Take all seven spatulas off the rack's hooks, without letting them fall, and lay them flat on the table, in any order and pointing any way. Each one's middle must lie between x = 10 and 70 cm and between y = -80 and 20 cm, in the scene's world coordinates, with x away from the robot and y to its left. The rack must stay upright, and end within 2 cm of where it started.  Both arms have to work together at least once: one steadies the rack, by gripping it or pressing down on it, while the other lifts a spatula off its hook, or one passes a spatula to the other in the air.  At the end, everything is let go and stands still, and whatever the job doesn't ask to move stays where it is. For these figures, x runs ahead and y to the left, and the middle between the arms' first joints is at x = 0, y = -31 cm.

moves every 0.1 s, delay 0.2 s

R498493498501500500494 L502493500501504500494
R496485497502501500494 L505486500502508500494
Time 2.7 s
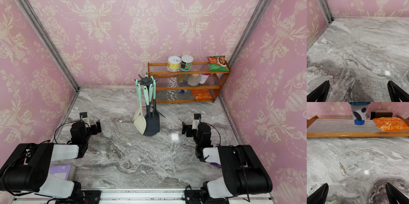C551 R558685353493542590600503506093 L402685355483543589598506516093

R490476492504501500490 L512476500504514500490
R484470488505502500493 L518468501506519500493
R477471483505502500490 L528466501506524500490
R475475479503504500493 L535466501506527500493
R475479477502505500490 L540466502506529499490
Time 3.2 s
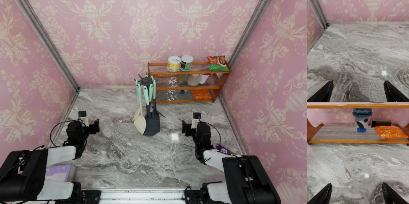C551 R554676351492536593600502508080 L404679355493540591600504506080

R476481476502506500494 L542464502507530499494
R477482476502508500491 L543464501508531498491
R478483477503509500493 L544464500508531498493
R478480479504509499490 L544463499508531497490
R479475482505510500493 L544461498508531497493
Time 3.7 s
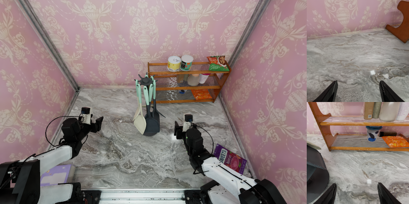C551 R538665342490530595599502510065 L418669355524534591596502474066

R478468485507510500490 L545461497508531496490
R477465486508510501493 L546462496508531496493
R477466486508510501491 L546464495507531495490
R476468487508510501494 L548468494506532495494
R475470488507510500490 L548470493505532495491
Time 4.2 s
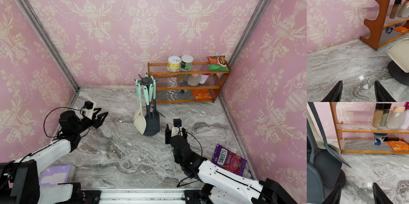C551 R524657334492524597600500508050 L431656357554524580583501444050

R474469489508510500493 L547469492504532494493
R474466490508509501490 L545467491504532494490
R473466490508509501493 L544467491504532494493
R473464493508508501500 L543467490503532493500
R472464494508508501500 L542468489502532493500
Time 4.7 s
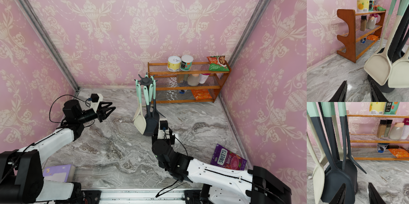C551 R509647329496515599600499504035 L447645358580515558558500419036

R473462498507507500500 L540467488500532493500
R473459501508506500500 L538466488500531493500
R479456509508506500500 L536465488499531493500
R484455515508505499500 L535466487498531493500
R491467511506504499500 L524475488498523495500
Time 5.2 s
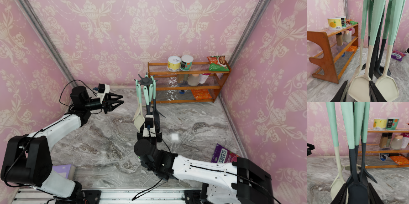C551 R496634329501507600600500499033 L462632358596506526526501404034

R497479507504503499500 L513484489498515497500
R502490503502502499500 L504491490499508499500
R502494503 L502493494500505499500
R501495502 L502494496501504499500
R501495502 L502494497501503499500
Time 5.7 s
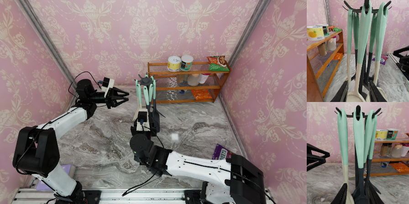C551 R492626331502501600600499498033 L469626356600501506506497400034

R501495502 L502496498
R501496501 L502498499
R501497501
R500499500
hold
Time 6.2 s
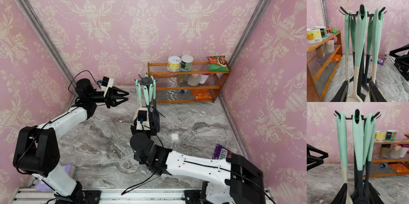C551 R492625331503501600600499497033 L469625355600500503503498400034

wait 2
R501501509500501499500 L509499502502502500500
R502502518499501498500 L518498502504504500500
R503502525 L525498502506505500500
R501503526499499497500 L527500501507505501500
R497503521499497497500 L522501502505503501500
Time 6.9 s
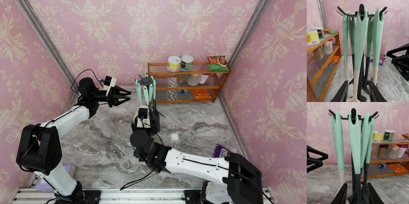C551 R494624335507501600600499493033 L473624356600500500500500400034

R495503518499496497500 L518502503
R494502515500495498500 L515505503
R494501515500496499500 L514505503
R494500512500496499500 L512505504499497500500
R494500510500496500500 L509503504499497500500
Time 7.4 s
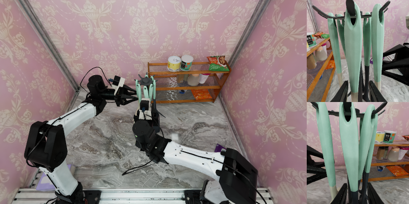C551 R495625344509501600600496491033 L483623355600500493493506400034

R495499505500496500479 L504503505500497500479
R495499502500497500479 L501502505500497500479
R496500499500494500476 L497501503500494500475
R497501497500490500486 L496501501500491500486
R499502497500484500488 L496503498500485500488
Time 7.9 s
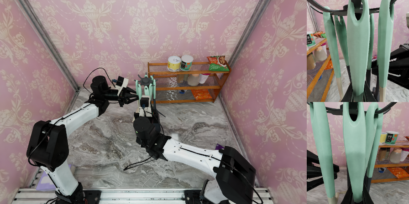C551 R495625347508501600600496493013 L485624355600500494494505400013

R503503498500479500488 L496504495499480501488
R503500496500480500488 L493501495499481501488
R500498493500482500490 L491498498499483501490
R496496487499486499490 L486497501500487501490
R497495483500490500490 L483496500500491501490
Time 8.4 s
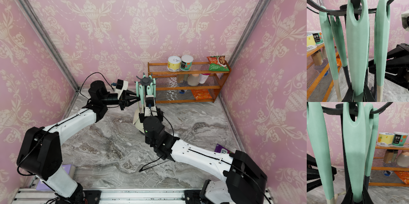C551 R497625347493501600600496507012 L486624353600500509509505401012

R499493482500493500490 L482493499501494501490
R500492482500495500490 L480490498502495501490
R499489482500496500490 L478486498502496500490
R500486482500497501490 L479484498502496500490
R502484480 L478483495502498500490
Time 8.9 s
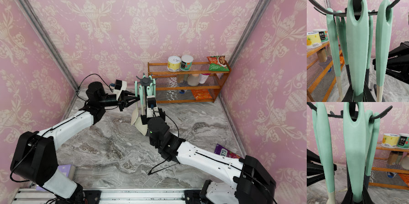C551 R497624345485502599599495515012 L483623353599501516516503401012

R504482478 L477481493
R506482472501499503490 L471480491
R507483468501499503490 L468480489503499500490
R511490466497497502490 L460487487502497504490
R514499467491496500490 L455495485501495509490
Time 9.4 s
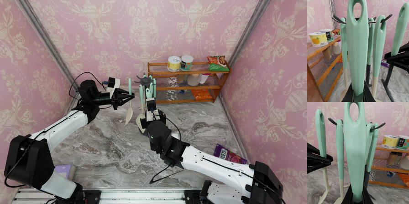C551 R497620338483503598598494517012 L476620353598502518518502402012

R513506477491497499490 L466499486501496508490
R515515481488496498490 L468508487500496510490
R518519484486495497490 L468516487499496512490
R518517484486494498490 L467517488498495513490
R522517487485493499490 L464520488498494514490
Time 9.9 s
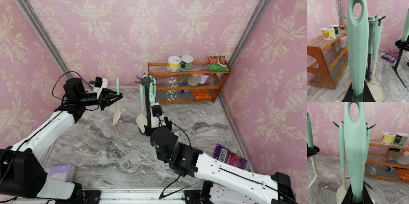C551 R502619329480511597598494521012 L462621352596510525525503403012

R524521492484492499490 L466524487498494515490
R525525496483491499490 L466528487497494516490
R524527498482490498490 L465531488496493517490
R521530498480488497490 L465533490496493518490
R518530498481487497490 L468533491495494517490
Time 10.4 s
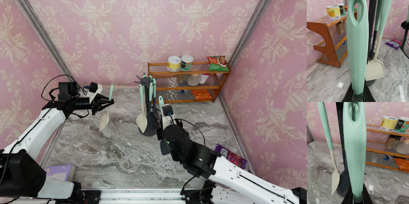C551 R512626327476528593596494527012 L449631351591528531532502405012

R516529499481486497490 L468536493494493518490
R516526500482484497490 L468538494492493518490
R513521500484484497490 L470536495492493517490
R512523502484483496490 L469537495491493517490
R510526504483482495490 L468539495490493518490
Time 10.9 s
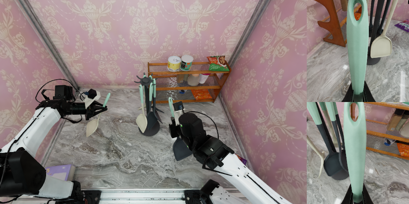C551 R525637332474551582594496533012 L438643350579548537540503409012

R508524503485483496490 L471535494491494516490
R510523504486483496490 L471536494490493516490
R510523505486482496490 L471537493489493516490
R509520506487483496490 L473536493489493515490
R511522508487484495490 L472539492487493515490
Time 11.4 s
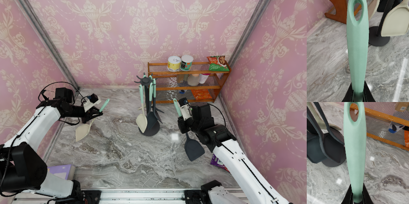C551 R535648337471569566590497543012 L429655350565566537547503412012

R512523507487483495490 L471540490487493516490
R512522507487484495490 L472538489487493515490
R514524509487485494490 L472539489486493515490
R513524508487484494490 L473538489485492515490
R513523508488485495490 L474537488485492514490
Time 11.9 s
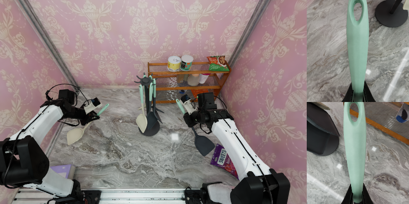C551 R544658346471582549584497554012 L420667351548581534554504416012

R507516501491488497490 L480527488488494510490
R504513498492490498490 L487515488492496506490
R502511497492491499490 L493508488494497503490
R503511501492492499490 L496505488495498501490
R504512499492493499490 L497505488495498500490
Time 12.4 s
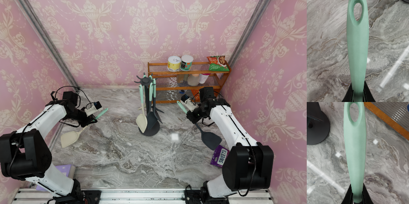C551 R550665351474590536577497564012 L414676351535590528558503419012

R502511496493494499490 L497505488495498500490
R501508495494495499490 L498504489496499500490
R501507495494496499490 L498503491497499500490
R503507496494496499490 L498501494
R503508495494497499490 L499499497
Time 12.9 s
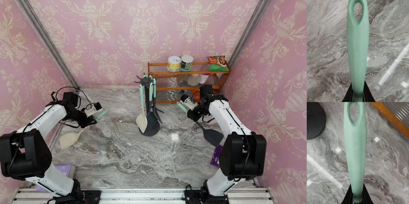C551 R553669355475592530572498569012 L413677349534591526559501419012

R503508494494497499490 L500497500
R501506492494498500490 L500496501
R499503492495498501490 L500496501
R498502491496499501490 L500496501
R498501491496499502490 L500497501
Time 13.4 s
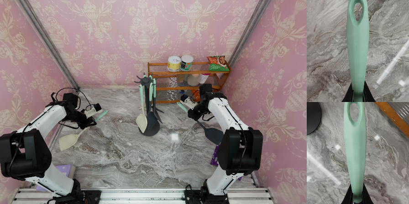C551 R554671356476593527570497571012 L413678348533591524559500419012

R498502491496499502490 L500498501
R498502491496499502490
R497501492496499502490
R497501494497500502490
R497500496
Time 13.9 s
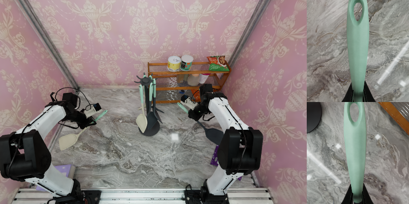C551 R555671355477594525570499571012 L413677348533591525559500419012

R497500499
R498500500
hold
hold
hold
